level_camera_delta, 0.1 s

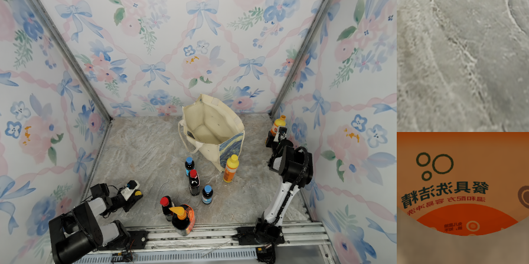R 445 821 611, 16 14 98, 99 1 -16, 47. L -315 900 283, 57 64 52, 68 -1 -73, 31. Camera 918, -1 80 61, 100 1 0

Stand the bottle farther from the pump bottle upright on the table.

R500505493501500500456 L500500500500500500469
